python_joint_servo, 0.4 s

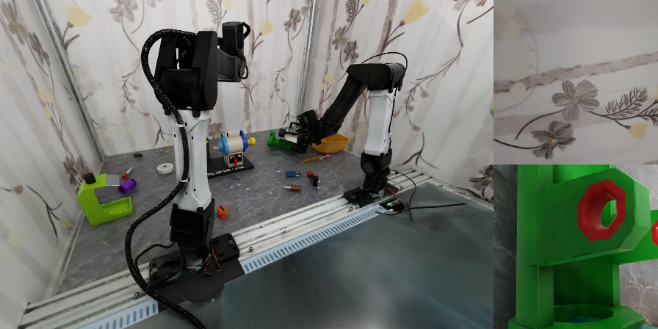R joints 10 100 34 30 16 -50, 411 -279 37, 81 -15 -57, 41 -56 72, 56. L joints -36 100 90 26 -44 -76, 475 92 446, 97 13 20, -19 -11 98, 36. Camera -328 326 430, 80 -37 -48, -42 -91 0
right.servo_j([0.171, 1.749, 0.588, 0.529, 0.287, -0.868])
right.gripper.move(0.056)
left.servo_j([-0.636, 1.746, 1.565, 0.446, -0.773, -1.322])
left.gripper.move(0.036)

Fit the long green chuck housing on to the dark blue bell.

right.gripper.move(0.015)
left.servo_j([-0.574, 1.725, 1.616, 0.352, -0.662, -1.223])
